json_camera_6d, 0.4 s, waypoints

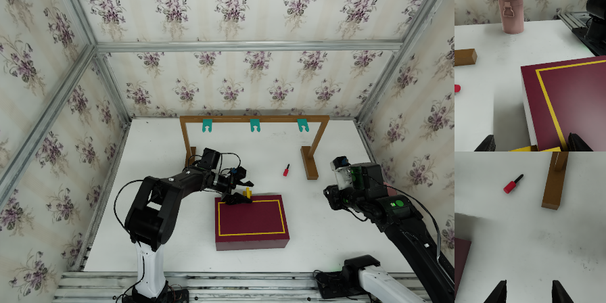R 338 128 799, -12 -1 99, 98 -16 12, 38. L 77 145 878, 93 33 18, -16 78 -61, 60. Camera 891, 0 -61 -79
{"right": {"position": [0.338, 0.128, 0.799], "rotation": [-0.158, -0.987, -0.031, 0.980, -0.161, 0.116], "gripper": 0.038}, "left": {"position": [0.077, 0.145, 0.878], "rotation": [0.335, -0.537, -0.774, -0.157, 0.778, -0.608], "gripper": 0.060}}

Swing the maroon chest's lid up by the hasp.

{"right": {"position": [0.338, 0.128, 0.799], "rotation": [-0.160, -0.987, -0.031, 0.980, -0.163, 0.115], "gripper": 0.038}, "left": {"position": [0.075, 0.146, 0.878], "rotation": [0.479, -0.515, -0.711, -0.080, 0.781, -0.620], "gripper": 0.060}}
